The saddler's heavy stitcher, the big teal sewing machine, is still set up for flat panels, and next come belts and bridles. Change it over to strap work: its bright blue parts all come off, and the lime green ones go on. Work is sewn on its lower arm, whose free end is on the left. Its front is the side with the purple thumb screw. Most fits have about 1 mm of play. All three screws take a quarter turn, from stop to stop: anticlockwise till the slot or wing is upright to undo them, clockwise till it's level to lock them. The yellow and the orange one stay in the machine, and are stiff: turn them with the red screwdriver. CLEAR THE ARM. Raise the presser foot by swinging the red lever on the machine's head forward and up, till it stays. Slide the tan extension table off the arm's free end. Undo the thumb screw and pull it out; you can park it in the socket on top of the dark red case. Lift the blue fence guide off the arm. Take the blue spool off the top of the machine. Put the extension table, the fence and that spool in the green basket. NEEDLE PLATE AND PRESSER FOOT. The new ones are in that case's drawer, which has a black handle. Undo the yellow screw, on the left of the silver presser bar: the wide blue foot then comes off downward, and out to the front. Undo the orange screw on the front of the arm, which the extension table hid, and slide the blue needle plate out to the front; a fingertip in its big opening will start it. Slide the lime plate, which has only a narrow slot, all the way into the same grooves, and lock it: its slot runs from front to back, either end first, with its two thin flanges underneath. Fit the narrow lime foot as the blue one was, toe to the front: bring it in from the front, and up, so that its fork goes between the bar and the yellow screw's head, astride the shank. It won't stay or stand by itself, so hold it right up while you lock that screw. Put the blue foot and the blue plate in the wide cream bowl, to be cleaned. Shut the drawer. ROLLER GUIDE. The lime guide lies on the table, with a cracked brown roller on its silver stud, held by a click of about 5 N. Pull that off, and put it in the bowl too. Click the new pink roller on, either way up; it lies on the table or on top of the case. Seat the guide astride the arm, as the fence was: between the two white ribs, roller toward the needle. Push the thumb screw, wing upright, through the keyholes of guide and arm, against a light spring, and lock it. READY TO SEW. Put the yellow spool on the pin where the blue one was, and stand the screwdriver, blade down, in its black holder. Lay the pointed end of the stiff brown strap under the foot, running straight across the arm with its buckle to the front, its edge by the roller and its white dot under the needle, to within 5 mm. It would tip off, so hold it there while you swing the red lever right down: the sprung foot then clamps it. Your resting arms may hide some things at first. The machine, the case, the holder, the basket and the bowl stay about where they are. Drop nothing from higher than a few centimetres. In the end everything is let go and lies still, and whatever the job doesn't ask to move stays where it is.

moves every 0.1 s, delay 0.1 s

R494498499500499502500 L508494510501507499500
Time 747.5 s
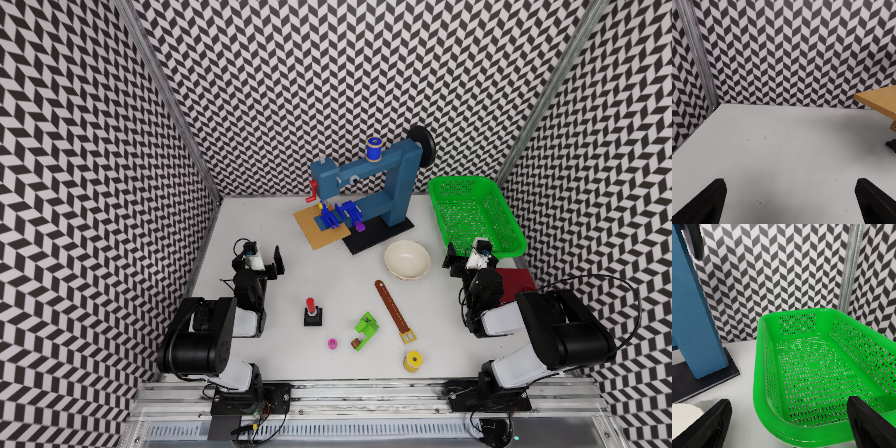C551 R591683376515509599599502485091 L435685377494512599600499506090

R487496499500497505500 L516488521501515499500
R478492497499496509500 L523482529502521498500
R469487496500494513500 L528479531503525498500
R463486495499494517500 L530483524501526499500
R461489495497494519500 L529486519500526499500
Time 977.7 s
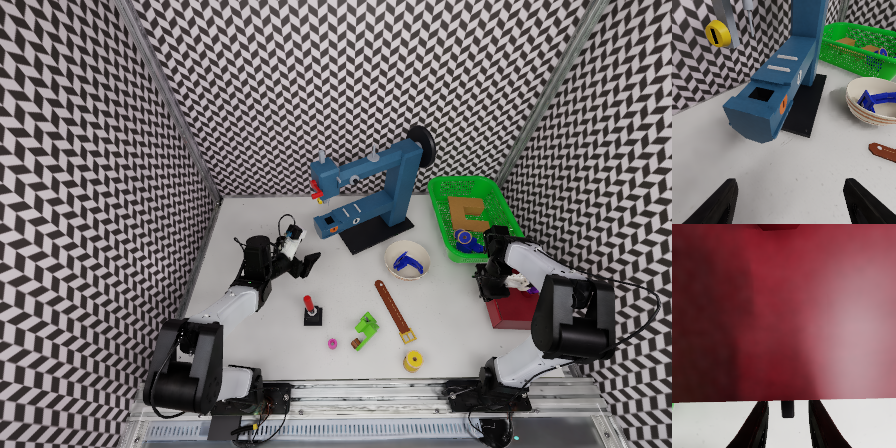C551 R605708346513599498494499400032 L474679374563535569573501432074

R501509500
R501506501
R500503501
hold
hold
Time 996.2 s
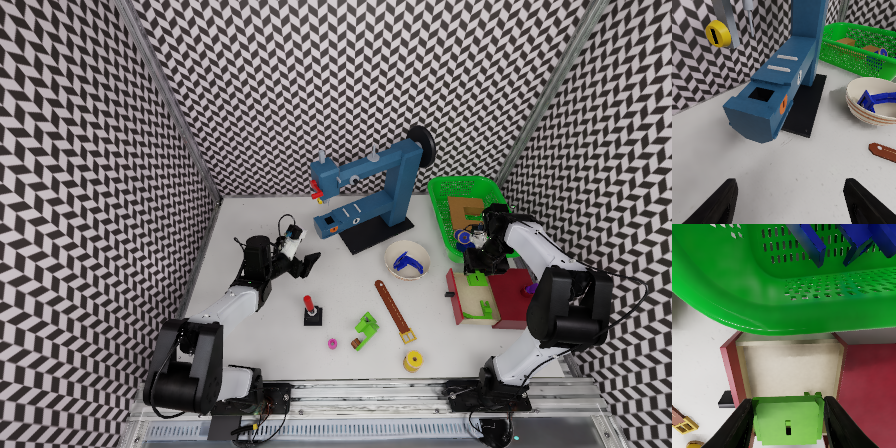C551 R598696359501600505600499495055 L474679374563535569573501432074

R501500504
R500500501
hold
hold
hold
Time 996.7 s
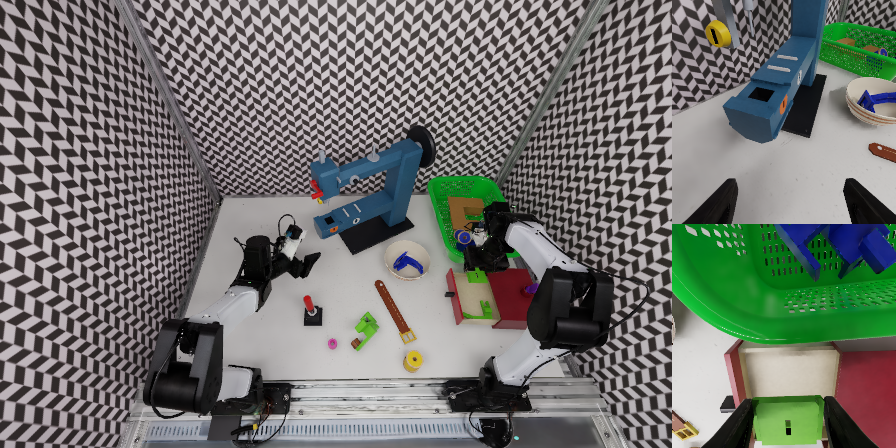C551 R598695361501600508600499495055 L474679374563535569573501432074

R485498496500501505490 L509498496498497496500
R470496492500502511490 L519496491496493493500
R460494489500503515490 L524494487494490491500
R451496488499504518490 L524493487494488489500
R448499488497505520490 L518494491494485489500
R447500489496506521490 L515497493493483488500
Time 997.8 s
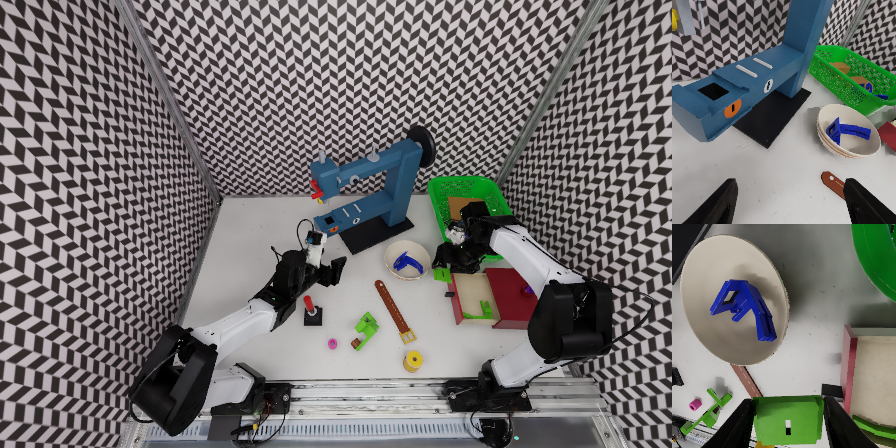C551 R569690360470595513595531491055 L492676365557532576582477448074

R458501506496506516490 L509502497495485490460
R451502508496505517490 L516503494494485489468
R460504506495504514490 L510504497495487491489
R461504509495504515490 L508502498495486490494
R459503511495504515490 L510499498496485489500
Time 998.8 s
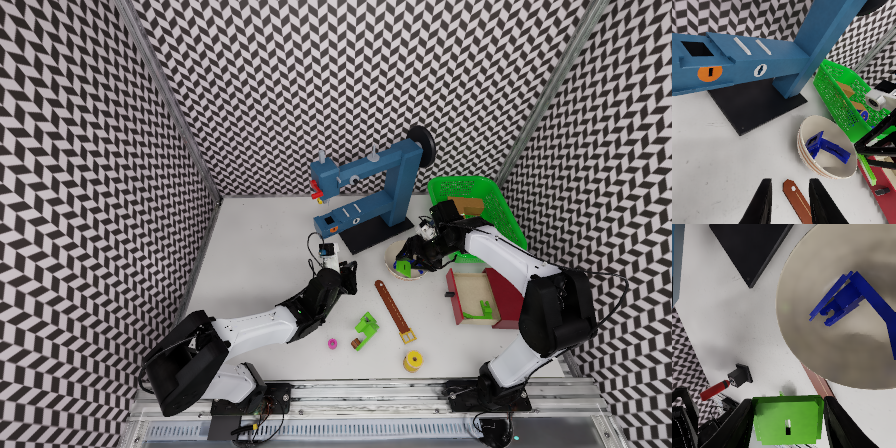C551 R541688365443581514579559482055 L505679358543532584585454474025

R459497514498502514490 L513499497497488490500
R464496513497502513490 L508498500498487490500
R469495513498502512490 L507498500499488491500
R470496511498501511490 L509501498499490492500
R472497509498500510490 L508501498499491494500
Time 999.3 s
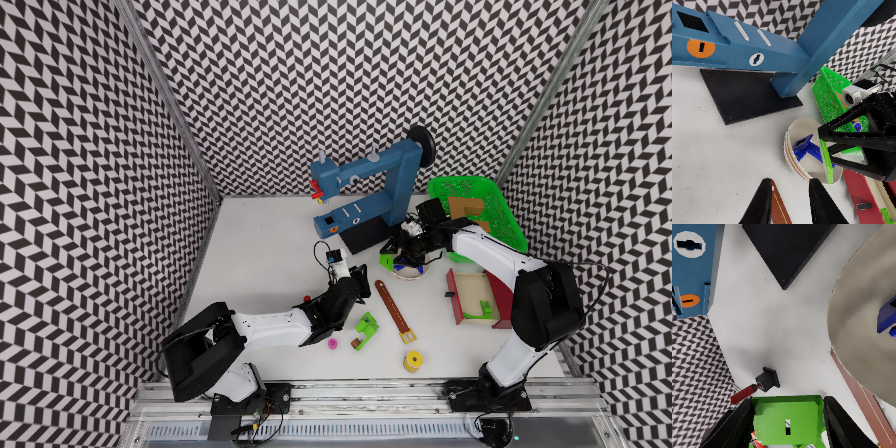C551 R529686368434573515571568480055 L511680356538531587582445484025

R475499508498500509490 L505499500500492494500
R479500508498500508490 L504498500500493495500
R481500507498500507490 L504500500500494496500
R482500506498500507490 L505500499500494497500
R482500506498500506490 L505500499500495497500
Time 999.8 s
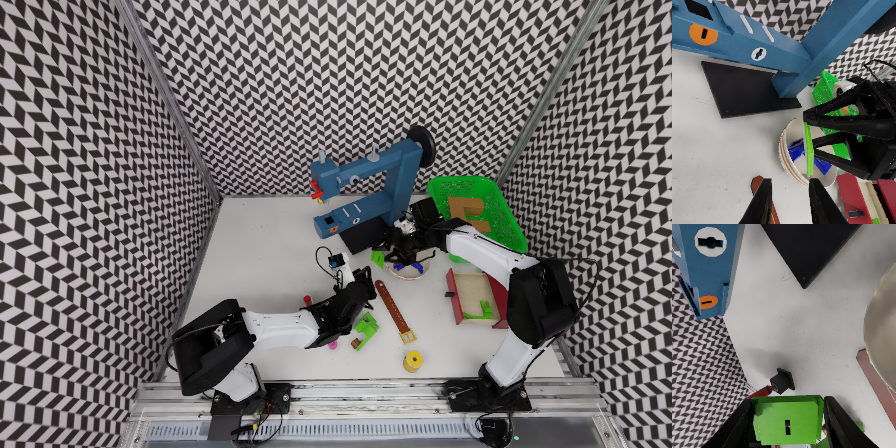C551 R523685370429569515566572478055 L513681355534530589579440490025

R482501506498499506490 L505500499500495497500
R484502505498499505490 L503501500500495498500
R488503504499499504490 L502501501500496499500
R490503503499499504490 L501500501501497500500
R491504503499499503490
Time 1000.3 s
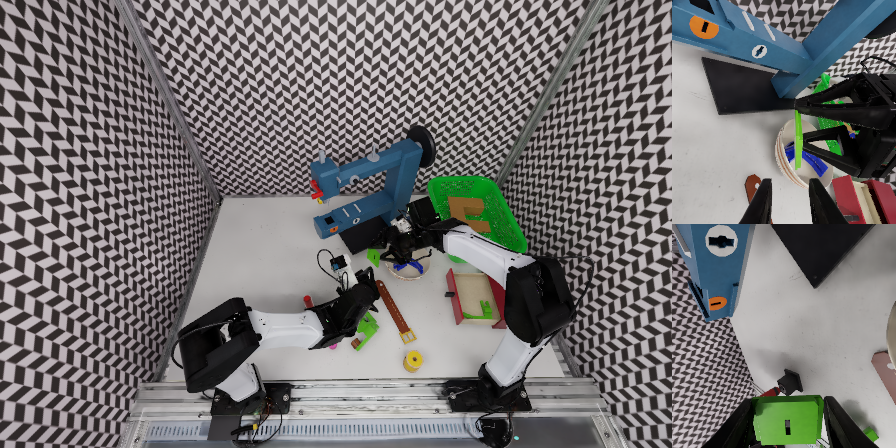C551 R521684371427567516563574478055 L514681355533530590578438492025

R492504502499498503490
R492505501498498503490
R493505501
R495503501
R497499501
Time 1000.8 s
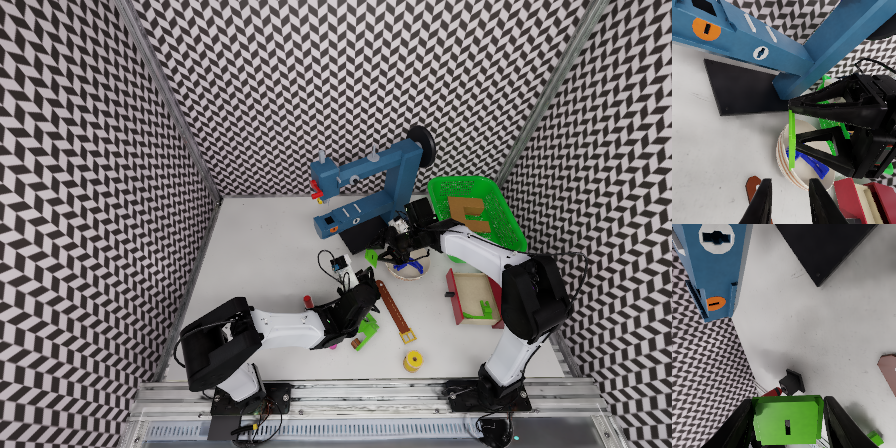C551 R519686371426566513562575477055 L514681355531529591578438493025

R499497501
R500497501
hold
hold
hold
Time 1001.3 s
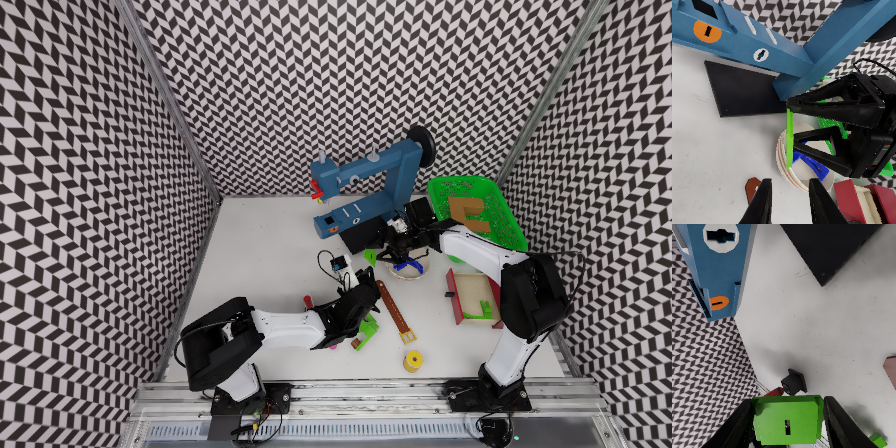C551 R519685371425565513561576478055 L514681355531529591578438493025

L501502505
L502503509
L502503512501501499500
L501502510
L501501510
L502501509
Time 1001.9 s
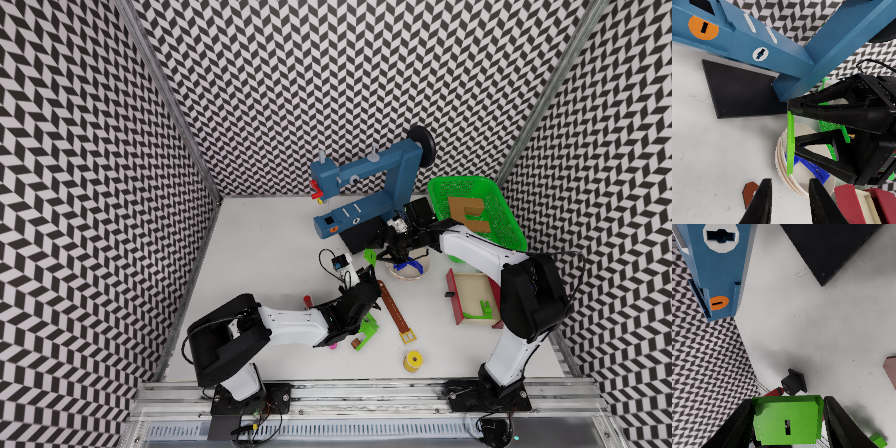C551 R519685371425565513561576478055 L515682357531528591577437493025

L503502510
L503502511
L503501509
L501501506
L500501504
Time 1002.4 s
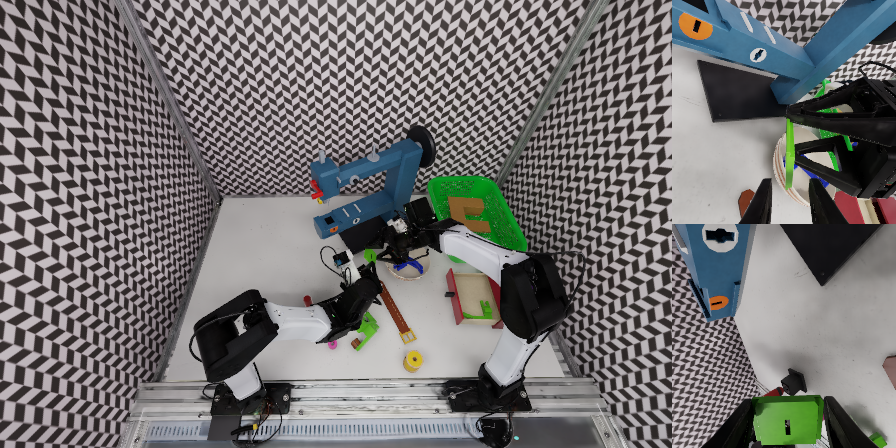C551 R519685371425565513561576477055 L516682360531527591577437493025

L499500503
L499501503
L499501503
L499501503
hold
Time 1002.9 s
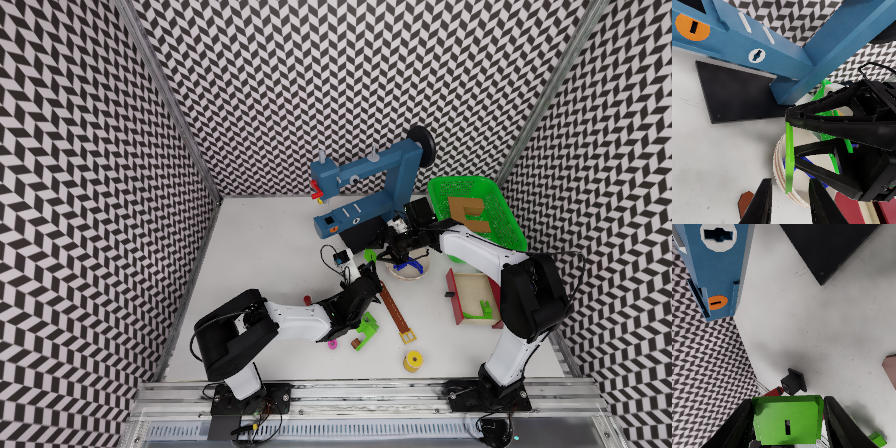C551 R519685371425565513562575477055 L516682361532528591577437492025

hold
hold
L501502504
L502503508
L503503510
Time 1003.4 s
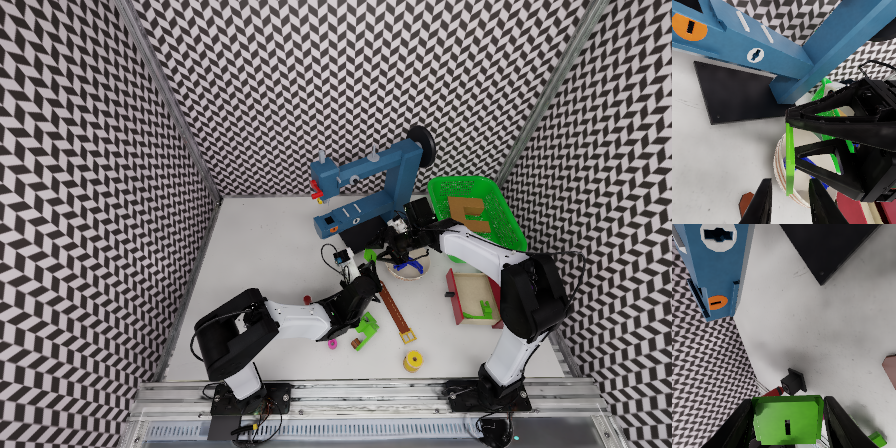C551 R519685371425565513562575477055 L516683362532528590578438492025

L503500507
L504499506
L504499506
L504501508
L503501509501500500500
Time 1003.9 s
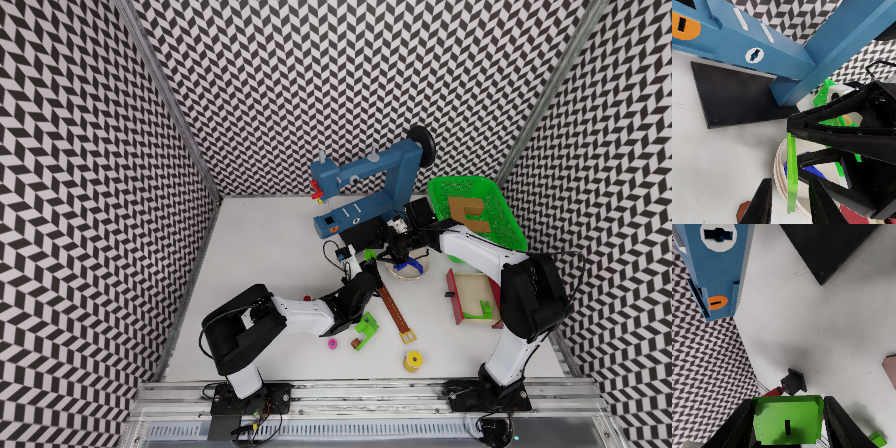C551 R519685371425565513562575477055 L518684365532528590578438492025

L502500506
L502499503
L501498501
L501498501
L501498501
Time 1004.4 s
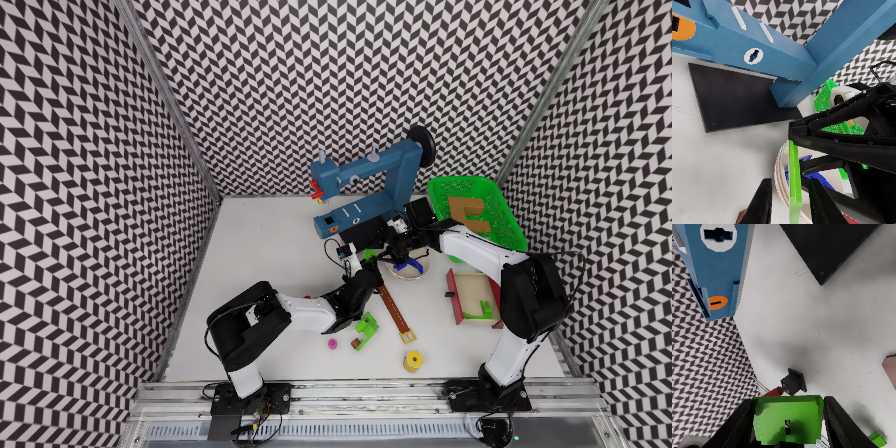C551 R519685371425565513562575477055 L518685366532528591578438491025

hold
hold
L500500500500500500475
L500500500500500500475
L500500500500500500491
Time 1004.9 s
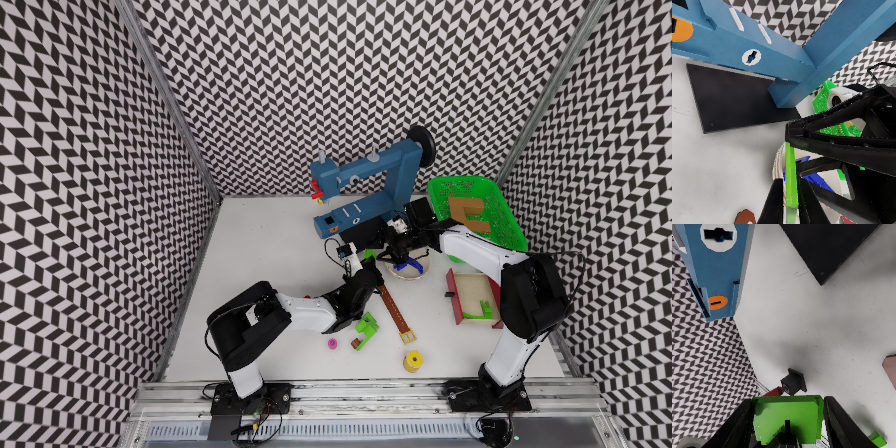C551 R519685371425565513561576477055 L518684367532527591578438491006

L500501500500500500495
L500501500500500500495
L500501500500500500495
hold
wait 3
R500501500500500499518
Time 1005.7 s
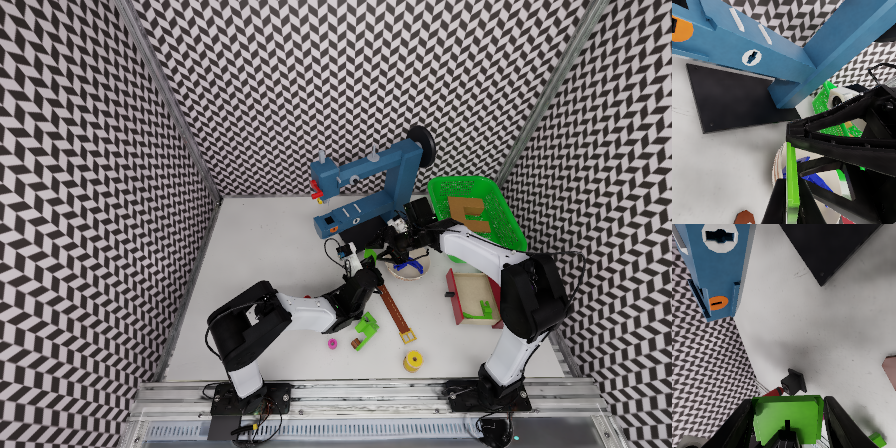C551 R519685371425565513562576477055 L518684367532527591578438491006

R500501500500500499518
R500501500500500500516
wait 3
R502494499501500500500
R504487499
R507484498
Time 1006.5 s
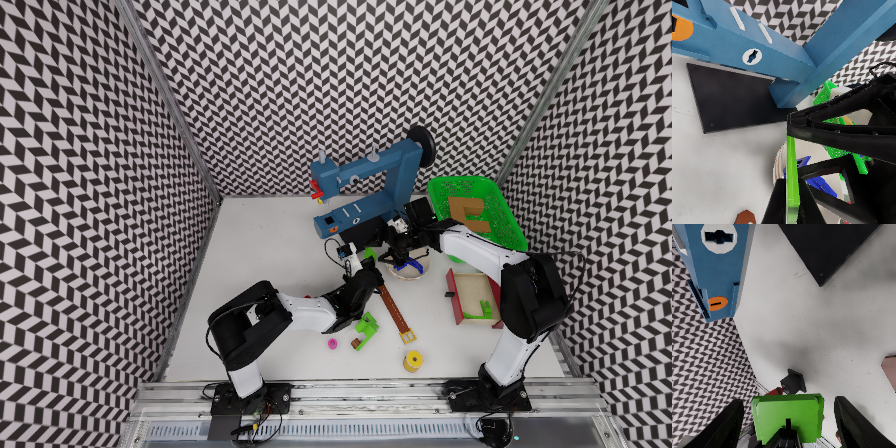C551 R519685371426565513562575477072 L518685367532527591578438491006

R510482498
R513484496
R517486496
R521483494
R524478492
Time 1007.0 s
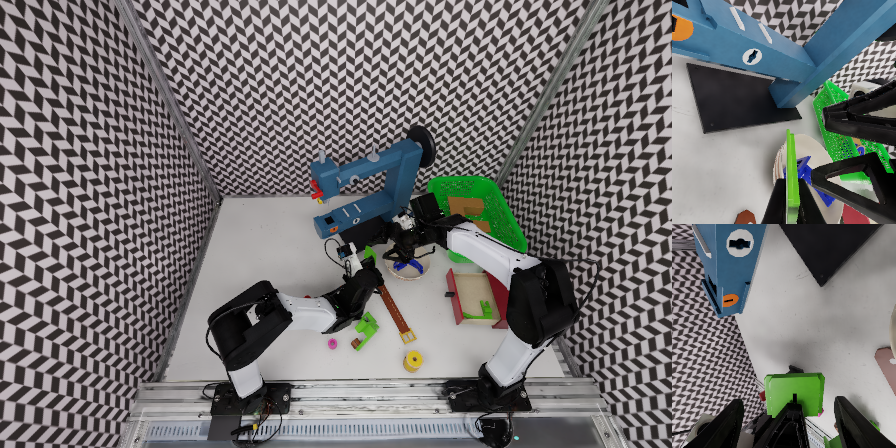C551 R524679371426566515563575478072 L518685367532527591578438491006

R518481492
R510487493
R502495493
R500500495
R499499496
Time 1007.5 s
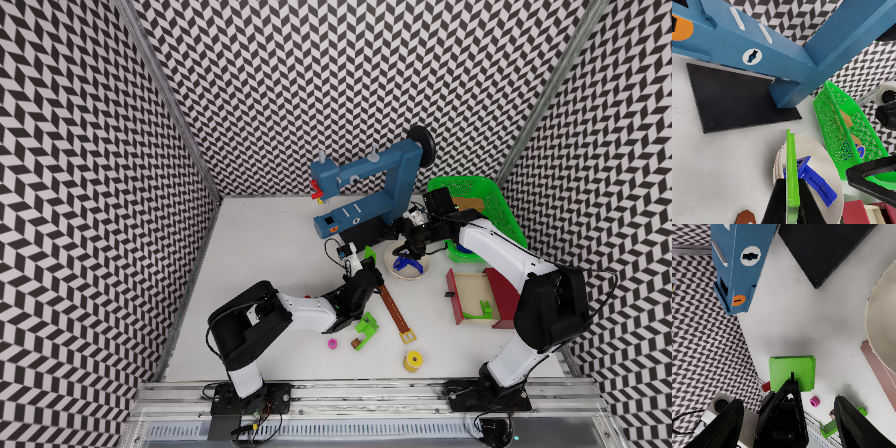C551 R529674370426566516563575478072 L518685367532527591578438491006

R499499497
R499499498
hold
hold
hold
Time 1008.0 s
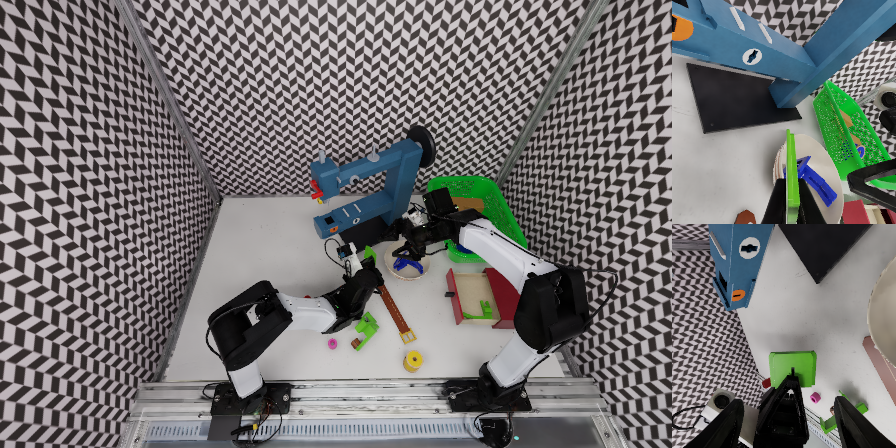C551 R528674369425565514562576478072 L518685367532527591578438491006

hold
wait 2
R499501503508498498500 L495498502501495494495
R497501507515496497500 L490496505502490488495
R498501510522494496500 L486495508504486483495
R498503511525493494500 L483496510504483480495
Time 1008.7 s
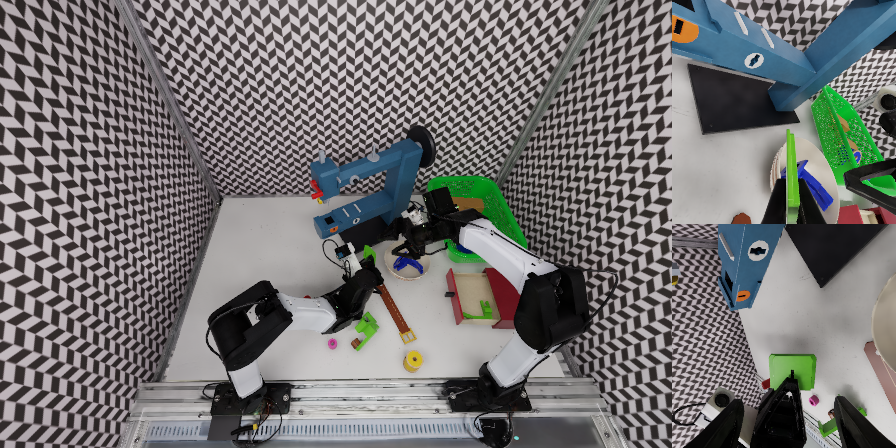C551 R528674371425564517563577487072 L517683368529523593573432494006

R498503512527493493500 L482498511504482479495
R498502514528493493500 L481499512504481478495
R498501515529493493500 L480499513505481478495
R498500516529494493500 L480499514505481478495
R498499516529494493500 L479498514506481477495
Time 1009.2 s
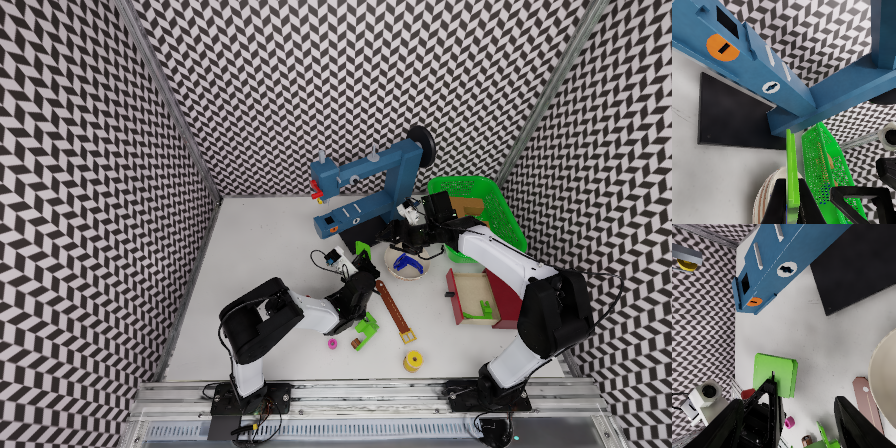C551 R527674374427562528567572516072 L512682371515513598555417503006

R497499515529494493500 L480496513506481476495
R498498516530494492460 L481494514507481476495
R497497516530494493460 L482493514508481476495
R497496516530494493472 L482494515508482476495
R497495516530494493492 L482496514508482476495
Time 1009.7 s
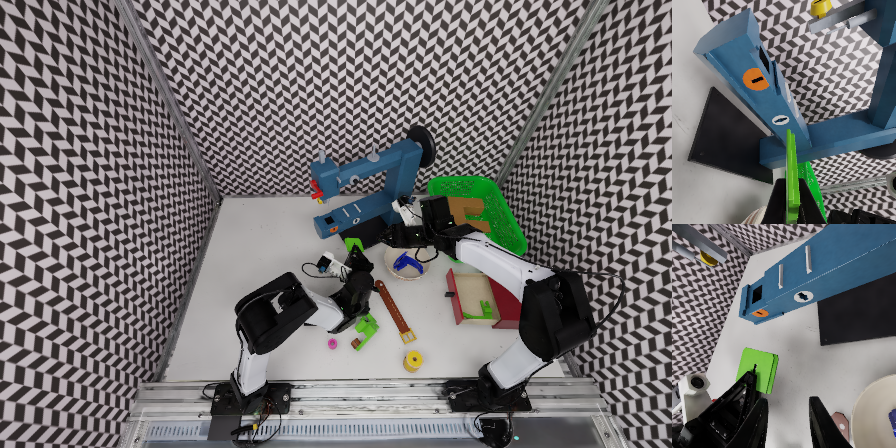C551 R525675379428557539569558544029 L505681376496504600532405505006

R496494515531494493500 L481498514508482477495
R495494515531494494500 L482500513508482477495
R494494514530494494500 L483502513507485481495
R494494514530494494500 L484504512505488484495
R495496512523496495500 L489504509503492489495
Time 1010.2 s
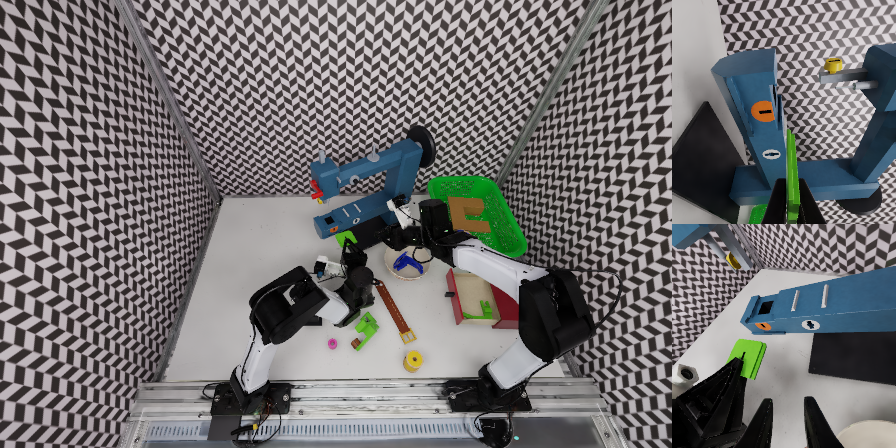C551 R523673382427549548567537564026 L500680381479499598509400501006

R495499510520497495500 L492504509502495493495
R495503508518498496500 L496505509501497496495
R495506507517498496500 L496507510500497498495
R494509507516498495500 L497508510
R494508507517498495500 L497507510
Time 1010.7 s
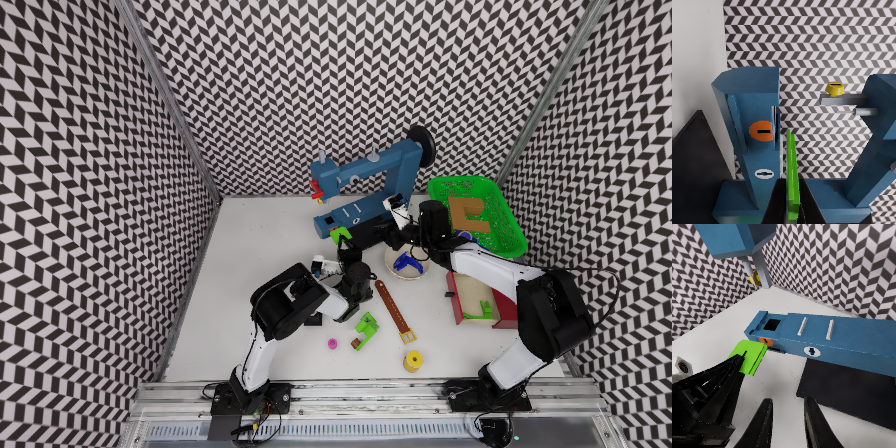C551 R521670385425538554563515576026 L496679384473498596501400498006

R494508507517498495500 L498508511
R496509505513499496500 L499508509
R498510505508501497500 L502509507
R499510503504502498500 L504509504
R500511502 L505509504
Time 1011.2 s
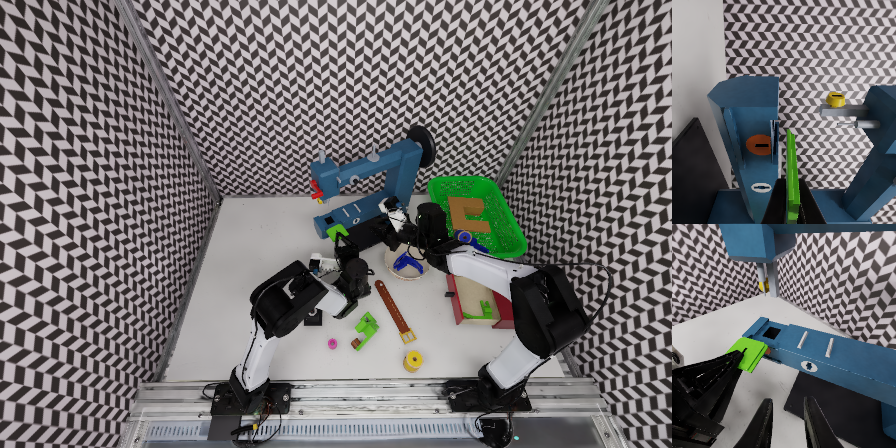C551 R519668386424533557560501580026 L494679386470497595500400497006

R500513502 L505508504
R501513502 L505508504
R501512501 L504508503
R501508501 L502506501
R500502501 L500503501
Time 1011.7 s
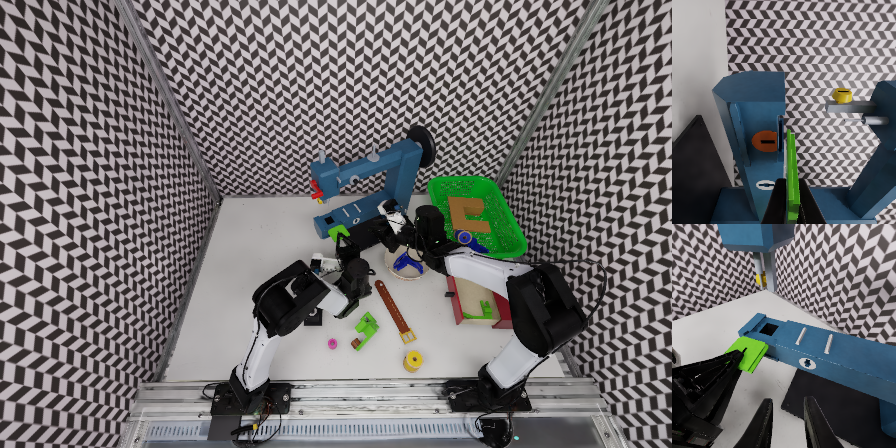C551 R519672386426534558562500579026 L495681386471498596500400498006

hold
hold
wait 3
L499499501501501500495
L498499502
L498499503
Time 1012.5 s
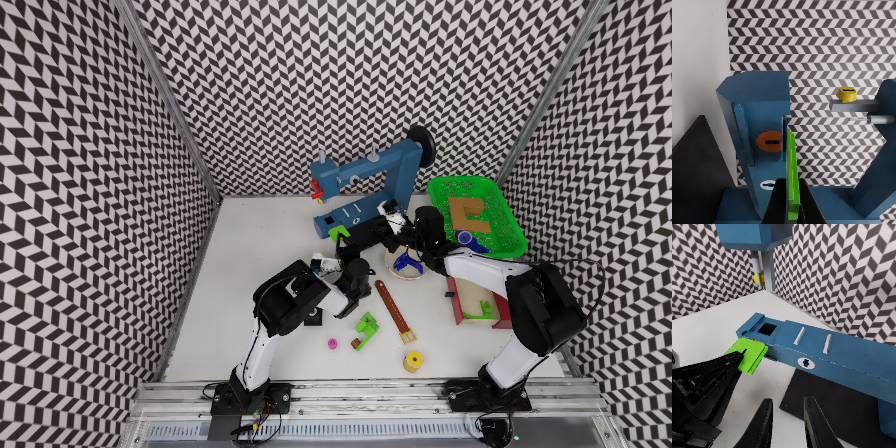C551 R519672387426533559562500578026 L495682387472499596501400499006

L497500503501502501495
L498500502
hold
hold
L499502498
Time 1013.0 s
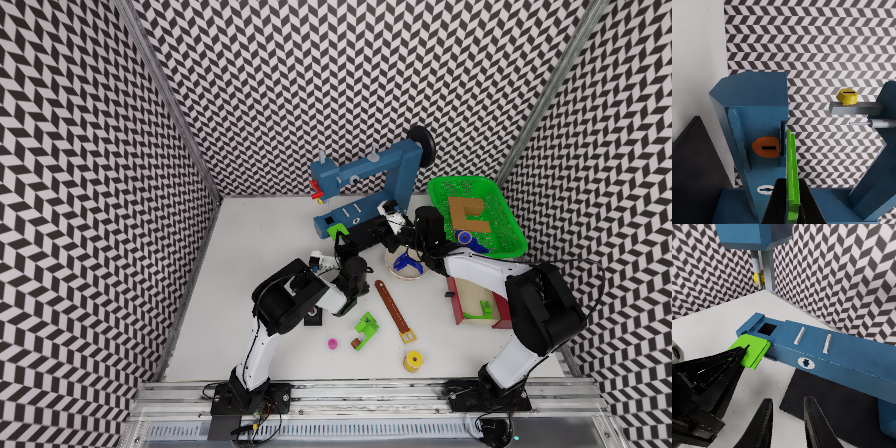C551 R519672387426533559562500578026 L494681388473498596500400498006

L499502498
L499502498
L499502499
hold
hold
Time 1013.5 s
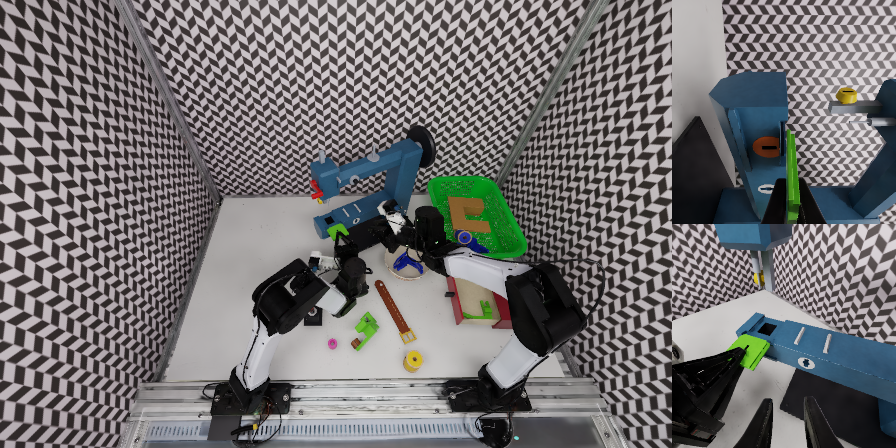C551 R519672387426533559562500578026 L494681388474497596501400498006

L500501501
L499500502
L498500503
L498500504
L498500505
L498500505
L499499505
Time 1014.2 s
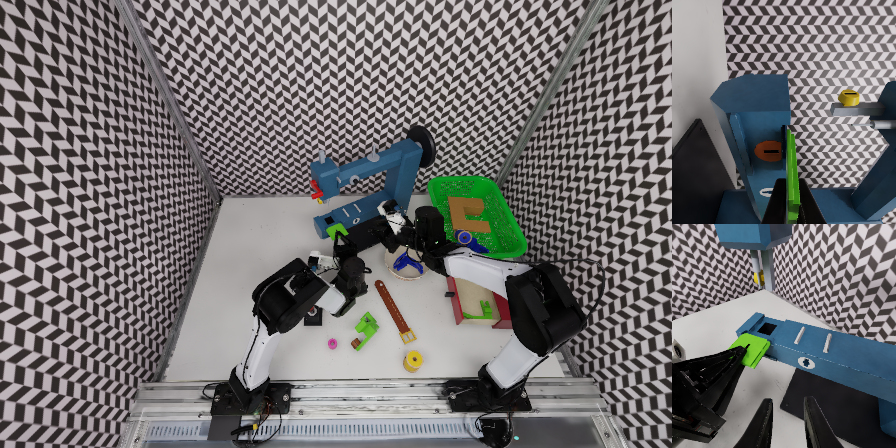C551 R519672387426533559562500578026 L493682389474498596502400498006

L499498505
L500498504
L500498503
L501498503
L501498503
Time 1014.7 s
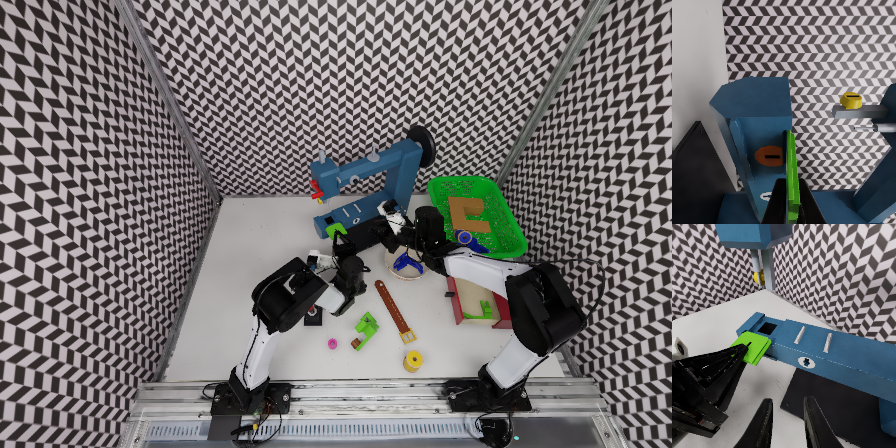C551 R519672387426533558562500578026 L493682390474498596502400498006

L501498502
L501498502
L501498502
L501498502
L501498502
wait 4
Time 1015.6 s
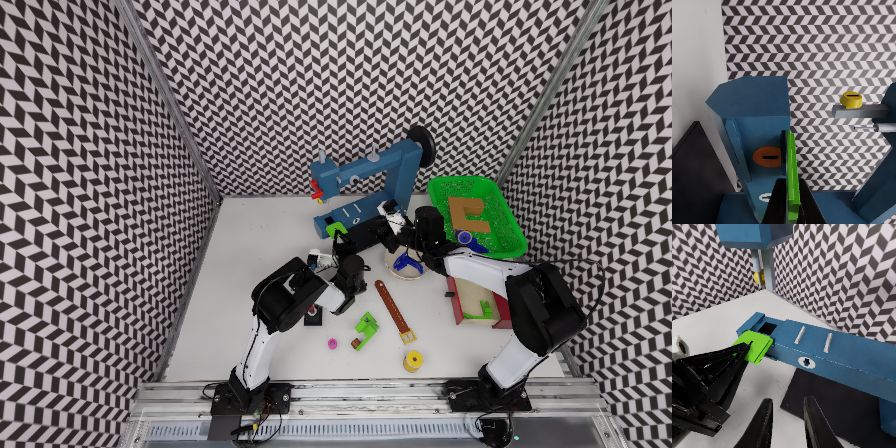C551 R519672387426533558562500578026 L493682390474498596502400498006

L500502500
L499504500499500500495
L499505500
L499506500
L498505501
L498505501
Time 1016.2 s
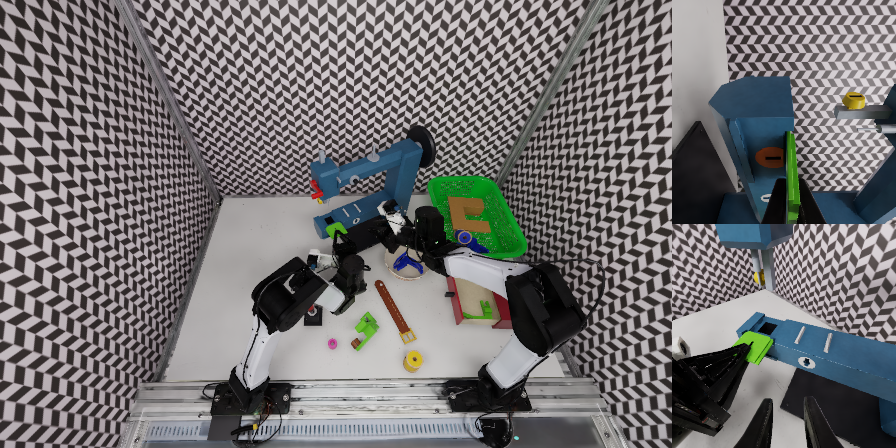C551 R519672387426533558562500578026 L493683390474498596502400499006

L498503502
L498503503
L497503504
L497502505
L497502506
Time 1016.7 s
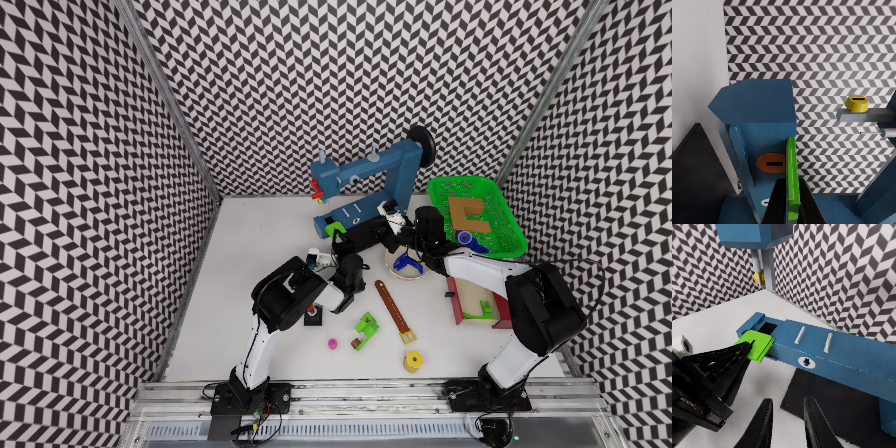C551 R519672387426533558562500578026 L492683392474498597502400499006

L496501507
L496501507
L496501507500500500495
L497501505
L498501503
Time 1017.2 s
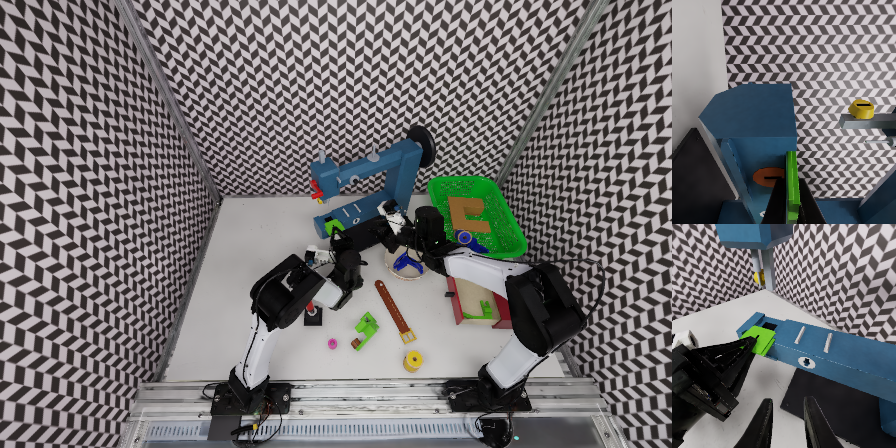C551 R519672387426533558562500578026 L491682394474498597502400499006

hold
hold
hold
L500501500500499499531
L500501500500499500531
L499502500500499500523
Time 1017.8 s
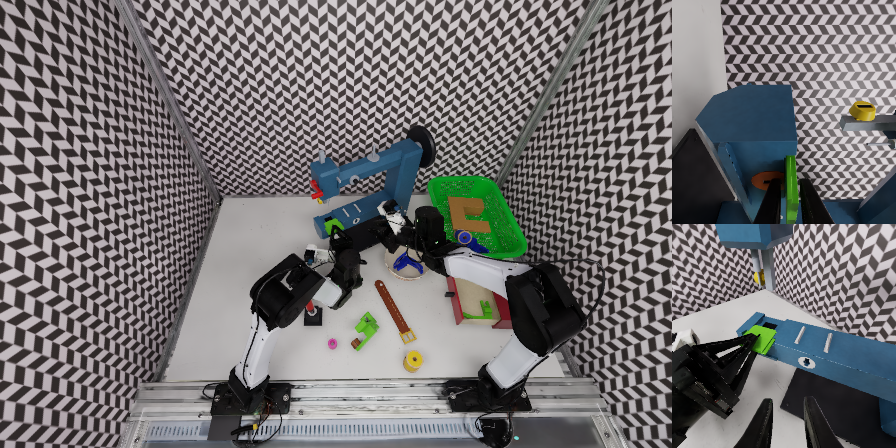C551 R519672387426533558562500578026 L491682395474498597501400498035

L498503499
L498502499
L498501499
L499498493501500499500
L500495488
L501496483
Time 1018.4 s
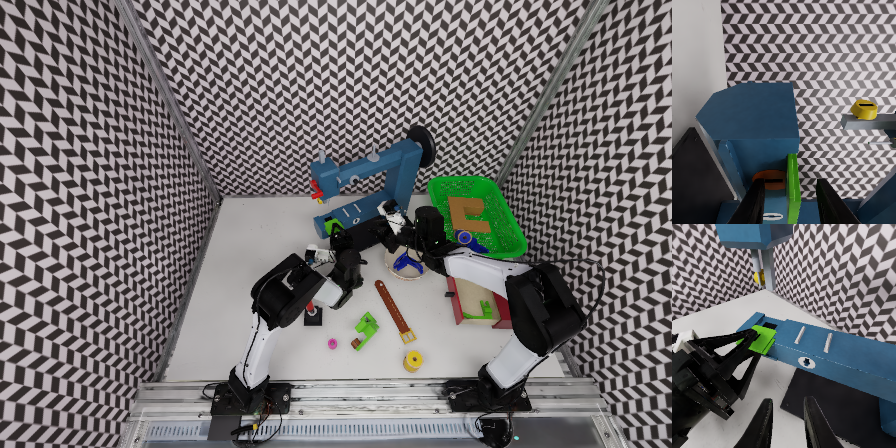C551 R519672387426533558562500578026 L490683394474498597502400499035

L502494480
L506490478503501498500
L507487477503501497500
L505485478503501497500
L504484479503500497500
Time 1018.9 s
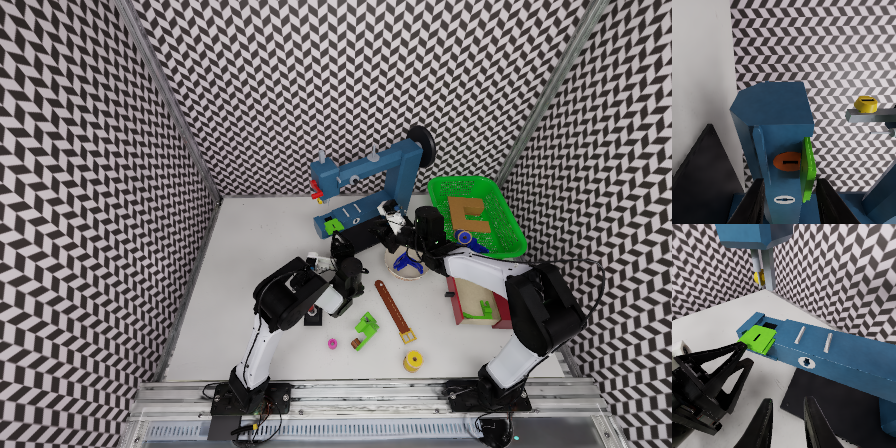C551 R519672387426533558562500578026 L492686389474500597503400500035

L503483482503500497500
L503484484503500497500
L502486485503500497500
L502486485503500498500
L503486485503500498500
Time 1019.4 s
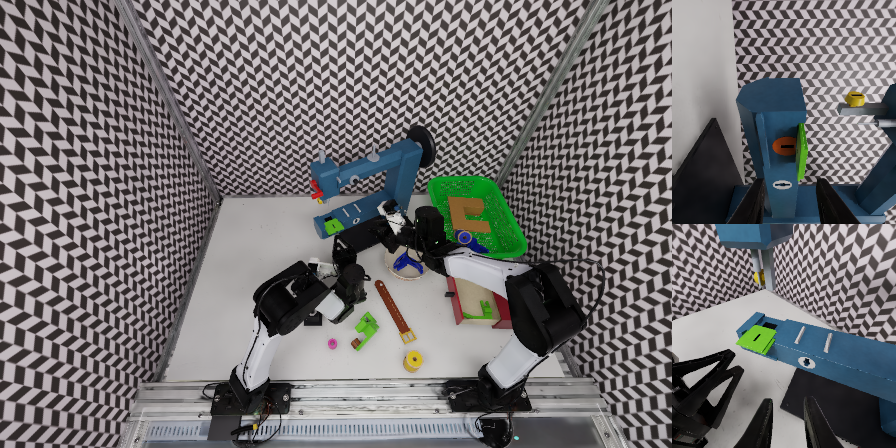C551 R519672387426533558562500578026 L493685384474499596502400499035

L502486487502501498500
L502486490
L501486492
L501487493
L502488493
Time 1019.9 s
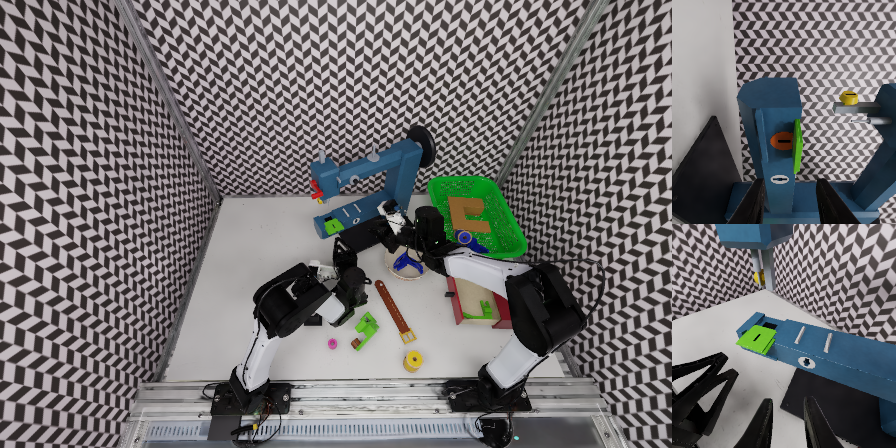C551 R519672387426533558562500578026 L493684382473499596501400499035

L502489494
L502490495
L501495497
hold
hold
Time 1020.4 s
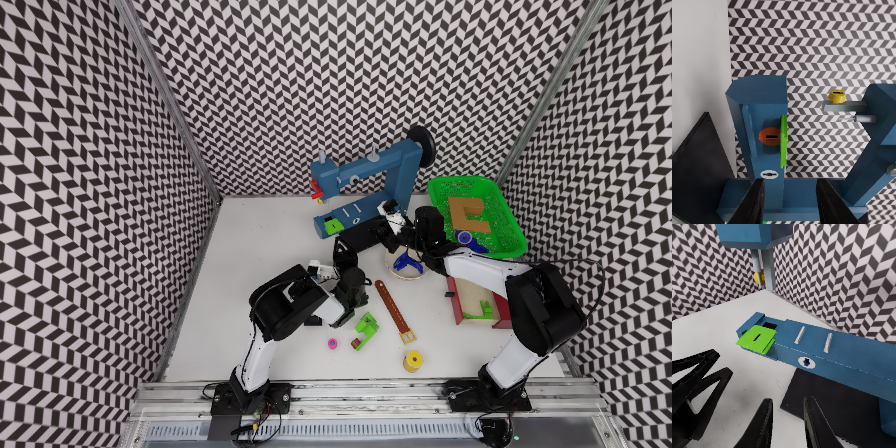C551 R519672387426533558562500578026 L493681380474498597499400497035

hold
hold
L496490508498504507500
L491480517496507512500
L488472521493511517500
L486471523492514519500
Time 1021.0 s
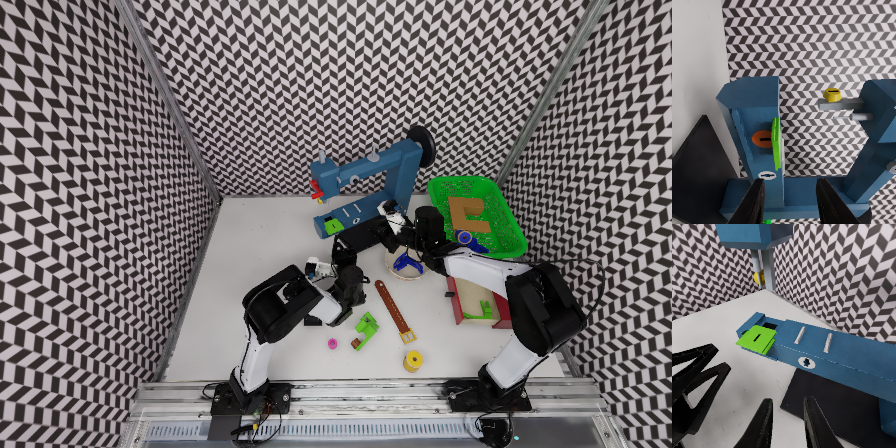C551 R519672387426533558562500578026 L492677382477498597505400499035

R487507500498506499500 L489481517489517522500
R474514500495513498500 L492491513487519523500
R477514500495512498500 L498503508488516519500
R479515501495518498500 L497505504487516518500
R483515503496523498500 L494506501486517518500
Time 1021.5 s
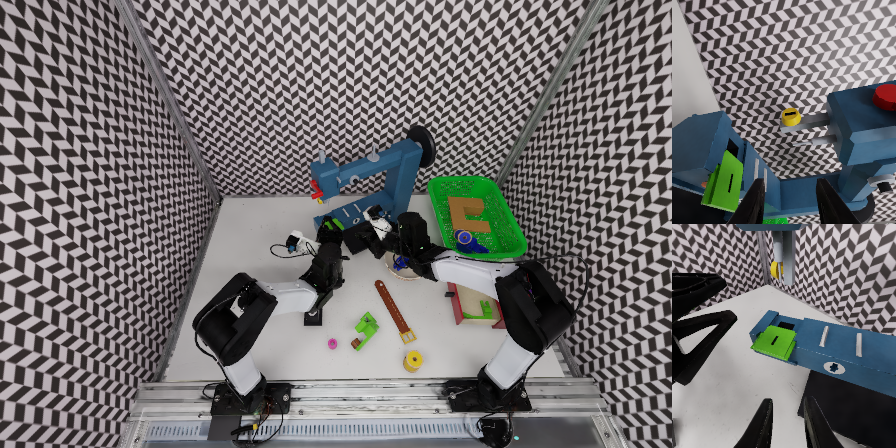C551 R508676383429538560565503576026 L485665387493503600525403505035

R480516500497529497500 L487503496486519519500
R475517493497529497500 L482498493486519518500
R484512497499527498500 L484503485485521518500
R495507505500525499500 L486510479484523518500
R505504513501520500500 L488517474484522516500
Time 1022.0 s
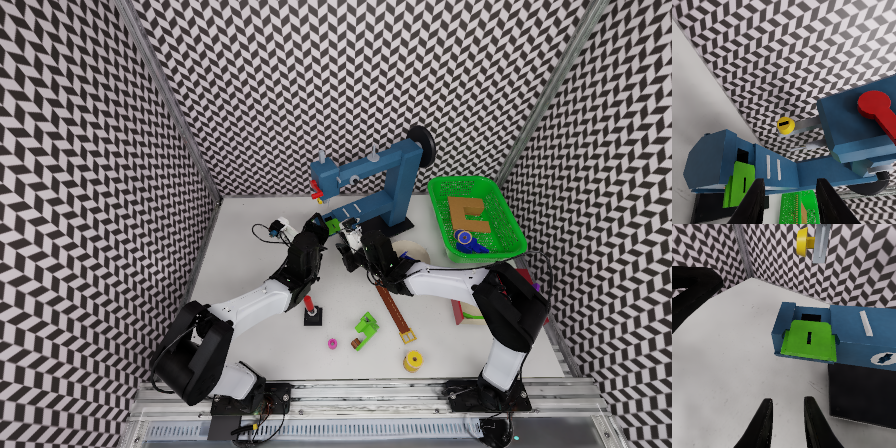C551 R495681378444542572579502561026 L477659384509514599542410509035

R509502516501516499500 L491520474485520513500
R508502514501511499500 L496520476486518510500
R507502511501508499500 L498518481488515508500
R505502511500506499500 L500516488491510505500
R504503512500505499500 L501513494494506503500
